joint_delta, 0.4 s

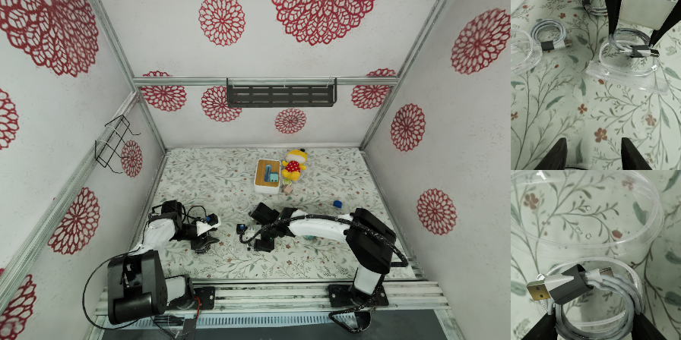R joints 58 105 66 -31 -12 -24, 187 49 46, 4 39 -92, 99 -11 0, 56. L joints 10 74 35 -48 47 83, 203 216 82, 18 -72 -67, -97 -25 1, 44. Camera -134 62 879, 64 -1 -77, -2 -100 0

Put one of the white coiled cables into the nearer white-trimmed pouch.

R502501500507495503495
